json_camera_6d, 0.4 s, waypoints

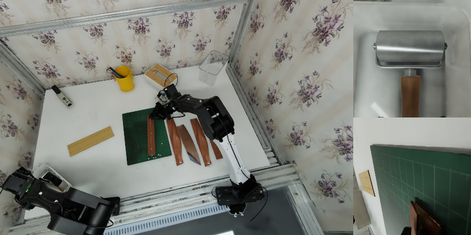R -133 -2 995, -81 37 46, 58 35 74, 6. L -536 285 791, -42 20 89, 54 -73 41, 44. Camera 877, -1 -51 -86
{"right": {"position": [-0.133, -0.002, 0.995], "rotation": [-0.114, -0.859, 0.500, 0.578, 0.352, 0.736], "gripper": 0.006}, "left": {"position": [-0.536, 0.285, 0.791], "rotation": [-0.733, -0.650, -0.200, 0.537, -0.734, 0.415], "gripper": 0.044}}

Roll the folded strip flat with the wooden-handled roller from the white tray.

{"right": {"position": [-0.127, 0.006, 1.006], "rotation": [-0.091, -0.849, 0.520, 0.624, 0.359, 0.695], "gripper": 0.006}, "left": {"position": [-0.558, 0.283, 0.811], "rotation": [-0.688, -0.669, -0.280, 0.535, -0.729, 0.427], "gripper": 0.044}}
